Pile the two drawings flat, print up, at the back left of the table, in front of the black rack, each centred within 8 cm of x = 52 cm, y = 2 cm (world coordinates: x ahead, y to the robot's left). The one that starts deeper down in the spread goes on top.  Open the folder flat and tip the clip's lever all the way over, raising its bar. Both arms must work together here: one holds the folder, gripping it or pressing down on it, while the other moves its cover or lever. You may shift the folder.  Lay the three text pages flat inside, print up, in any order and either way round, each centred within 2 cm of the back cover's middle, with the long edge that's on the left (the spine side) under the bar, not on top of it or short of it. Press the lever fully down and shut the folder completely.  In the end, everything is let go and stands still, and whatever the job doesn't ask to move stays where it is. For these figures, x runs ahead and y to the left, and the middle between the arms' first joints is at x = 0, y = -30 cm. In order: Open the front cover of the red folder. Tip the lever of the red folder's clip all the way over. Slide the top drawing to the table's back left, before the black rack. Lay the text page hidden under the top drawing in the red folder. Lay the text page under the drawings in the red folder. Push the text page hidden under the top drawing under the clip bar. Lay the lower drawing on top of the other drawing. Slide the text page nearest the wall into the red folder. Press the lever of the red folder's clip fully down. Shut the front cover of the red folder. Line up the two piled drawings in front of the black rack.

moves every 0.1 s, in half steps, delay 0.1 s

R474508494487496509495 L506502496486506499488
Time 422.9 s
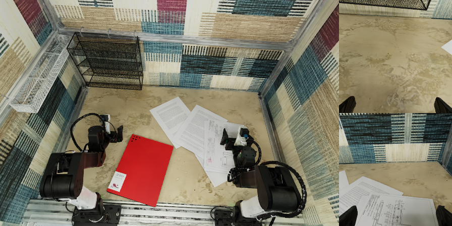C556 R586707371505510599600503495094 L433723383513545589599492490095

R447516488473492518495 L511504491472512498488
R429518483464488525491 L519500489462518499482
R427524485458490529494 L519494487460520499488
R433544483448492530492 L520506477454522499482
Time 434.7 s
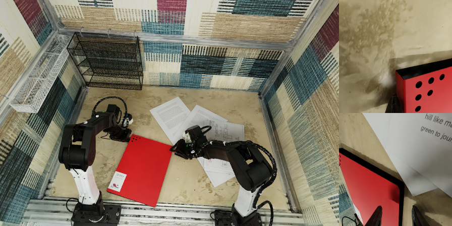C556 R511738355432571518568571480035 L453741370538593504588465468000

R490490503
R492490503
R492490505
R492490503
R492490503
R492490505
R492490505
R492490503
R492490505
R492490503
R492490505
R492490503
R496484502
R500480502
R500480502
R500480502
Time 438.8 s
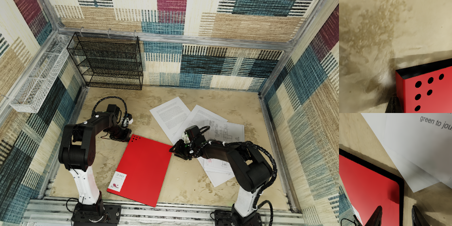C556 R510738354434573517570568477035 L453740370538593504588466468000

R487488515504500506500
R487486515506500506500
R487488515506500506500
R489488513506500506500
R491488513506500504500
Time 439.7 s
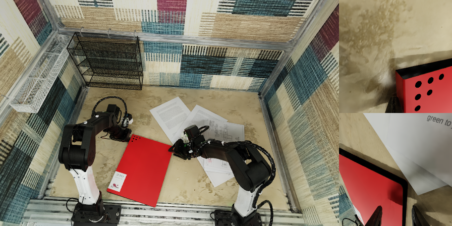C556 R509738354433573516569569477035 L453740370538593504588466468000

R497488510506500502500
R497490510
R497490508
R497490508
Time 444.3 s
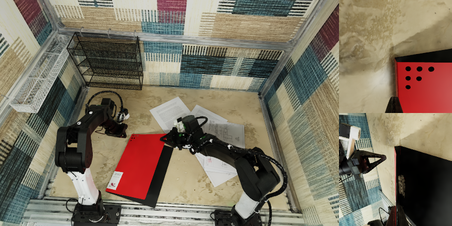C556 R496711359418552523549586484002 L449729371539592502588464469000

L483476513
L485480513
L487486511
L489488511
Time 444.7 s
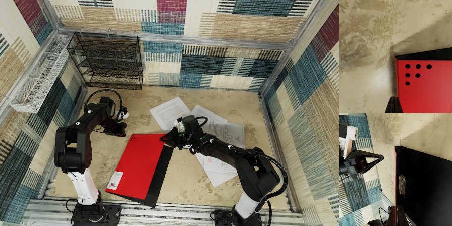C556 R496711359417552523549586484001 L448728371539592502588464469000

L489488513506500504500
L489488513506500504500
L489490511506500504500
L491494509
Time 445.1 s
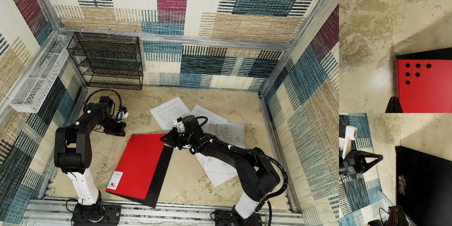C556 R496711359417552523549586484002 L448727371539592503588464468000

L492498505
L496502502
L496502500
L498504500
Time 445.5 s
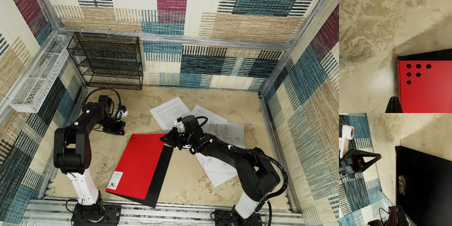C556 R496711359417552523549586484002 L447726372538592505588465467000

L498502500
hold
hold
hold
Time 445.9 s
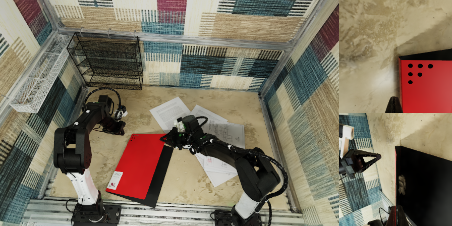C556 R496711359417552523549586484002 L447726372537593505588466467000

R505494482498502496499 L500472496502498500500
R509488463497504492499 L499442490506498502500
R516484447495506490499 L499414488510498503500
R511492453495504492499 L501428490510498503500
R528500466494502494499 L503432486508498503500
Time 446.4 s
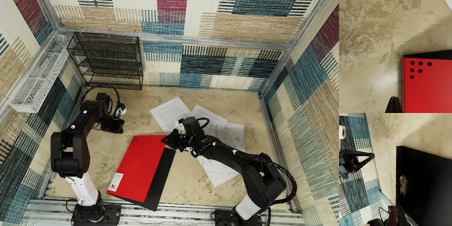C556 R497707353420554525552584483002 L446715372536593510589469465000

R544510477494502494499 L502438478504496504500
R558512474494500494499 L500428474504496506500
R545506481 L503442482504496504500
R543500479 L508440473506498506514
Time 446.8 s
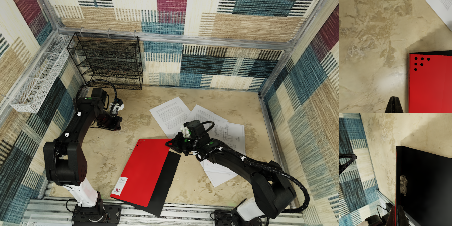C556 R504707350422557526554582479002 L446706370534593515590473465000

R544502475498494498499 L511444461506496506507
R556504470498492498499 L515434453509496507500
R538502475498492498499 L512448465508496503500
R536502473498490500499 L513456459510494505507
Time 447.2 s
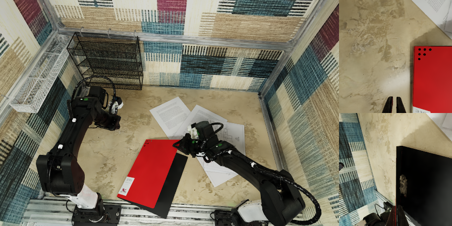C556 R513706348424559529555581478002 L447694364531592522590478462005

R540504471496490498499 L515464451511494507508
R552502466496490498499 L520462436513494509505
R536502471496490500499 L515476451508494505500
R505494480493490490499 L513480451508492505509
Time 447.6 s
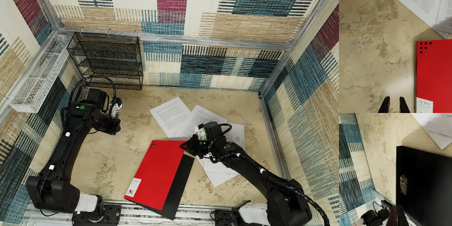C556 R521704346425560529556580478002 L450685355528591531590485460012

R479490485487488483499 L512488447509490507509
R470478496486492475499 L519484434511492509500
R474486500488492479499 L513486453508492505500
R478496502486496473499 L509482455510488505509
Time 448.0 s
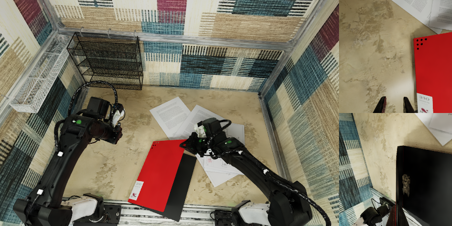C556 R517698346429566525563575479002 L454679345526589538590491458021

R474502504482498469499 L511486455509488507509
R465492509482498465499 L518482441511490509500
R474498506486498473499 L511486457509488507500
R476502504484502471499 L511488461511484507509
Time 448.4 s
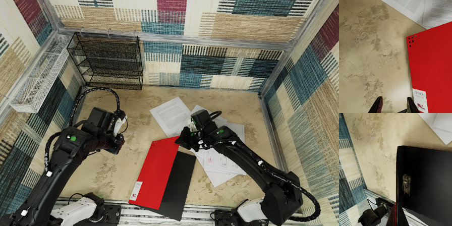C556 R512694347437575522571566478002 L457675336525587543590496457030

R474508504482504467499 L521490462513482509509
R463500511479504463499 L537482453519484511505
R472508506484502473499 L520484473517480507500
R478512506484504471499 L523488488519474507500
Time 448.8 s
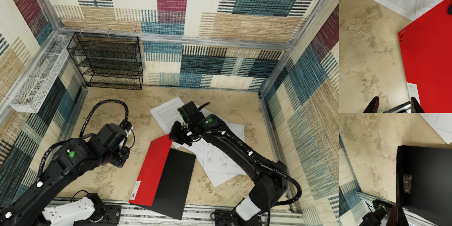C556 R505690350447583518579556476002 L463673326522585547588503453038

R478512504482504467499 L534496494523470506500
R465504511479504461499 L563500482525478506500
R474514502482502471499 L544500495520478503500
R499528490484502477499 L544502505520474503506
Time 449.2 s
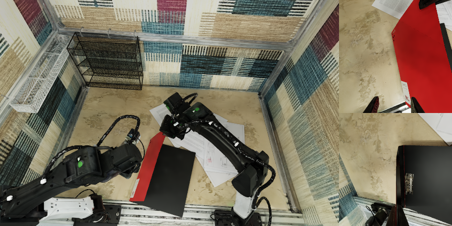C556 R497685353458589516585545474002 L472673319518582554588511455038

R521536482485504481499 L552504504522474502506
R515530489487504487499 L568504493524482502500
R508526493489502491499 L556506496522484502500
R502522496492502495499 L544504501520484501500
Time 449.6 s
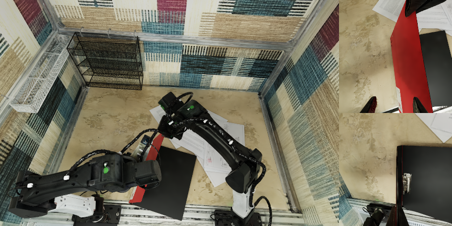C556 R499687351463592513588539472002 L480675317513579560590516460044

R500520498492500495499 L536498503520486501500
R498516500494500496499 L538498501520488501500
R498514500 L536504501518490503500
R502512498 L528504502516490503500
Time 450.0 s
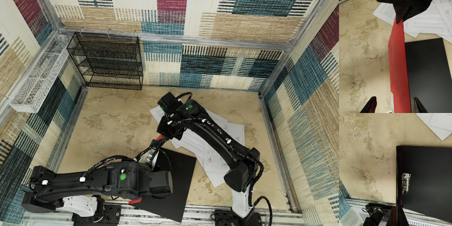C556 R499689351464593511588537471002 L487675315510575565592518464044

R502508498 L524502504514492503500
R502508498 L520500505514492503500
R504508498 L520502503514494503500
R502508498 L520502503514494505500
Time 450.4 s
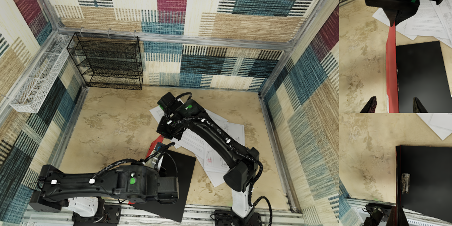C556 R499689351464593511588537471002 L490676314510574567592518466044

R502506498 L520504503514496505500
R502506498 L514502505512496505500
R502506498 L508502505510496505500
R504504498 L507500508510496503500
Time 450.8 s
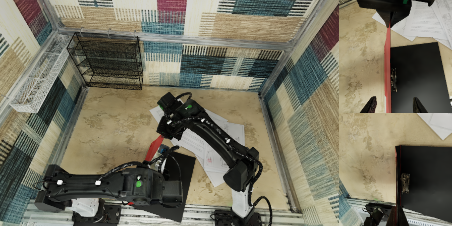C556 R499689351464593510588537471002 L492676314509573568592519467044

R504504498 L507500508510496503500
R504504498 L505502508510498505500
R502504498 L505502508510498505500
R502504498 L504502506508498505500
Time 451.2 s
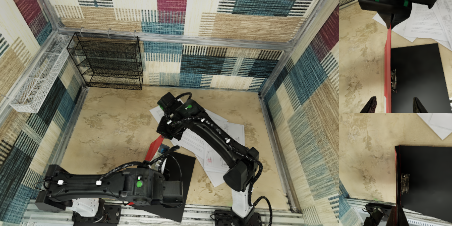C556 R499689351465593510588537470002 L493676314508572569593520468044

L502502504506498504500
hold
hold
hold
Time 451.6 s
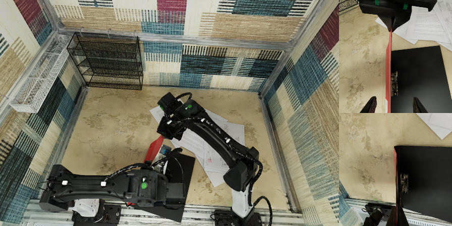C556 R499690351465593510588537470002 L493676315507570571593523470044

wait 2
R502500502500506500499 L494504502500506500500
R504500502500510500499 L488508505500510502500
R504498502502514500499 L485510509500512502500
R502494500502514500499 L483506511500514502500
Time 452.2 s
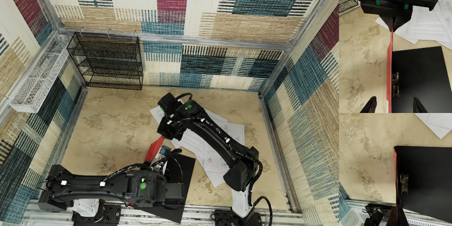C556 R500691351466594510588535467002 L492677315508569572591524467044

R500492500502514502499 L489504509500514500500
R500490502502514504499 L491508511500514502500
R500488502502514504499 L491510511500514502500
R500488500502512504499 L493510509498512502500
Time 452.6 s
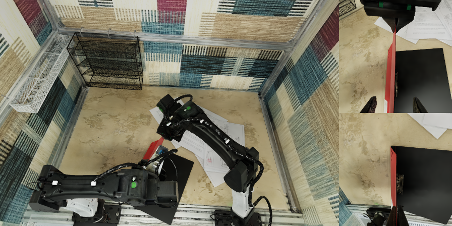C556 R500691351468594512586534463002 L489678316511569572589526462044

R500486500502510504499 L496508506498510500500
R500486500502506504499 L500506502498508498500
R500486500502504506499 L502508500496506498500
R500486500502504506499 L502506500
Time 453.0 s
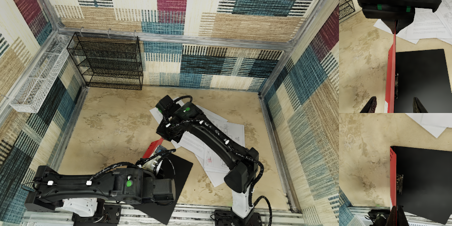C556 R499691351469594513585534461002 L488678317513568572587527459044

R500486500500504506499 L502506500
R500486500 L500506500
R500486500 L500506498
R500488500 L502504496
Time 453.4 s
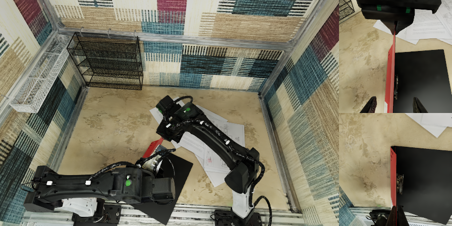C556 R499691351468594514585535460002 L488678317514568572587526459044

R500488500 L504504496
R502488500 L502504498
R502490500
R502490500
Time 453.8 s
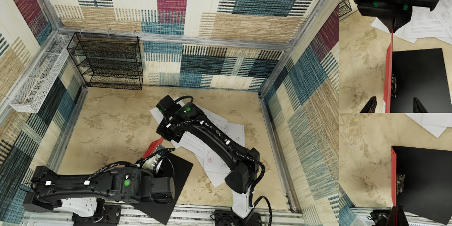C556 R500691351468594514584535459002 L489678317514570570587525457044

R500492498
R498494498
R498494498
R498494498
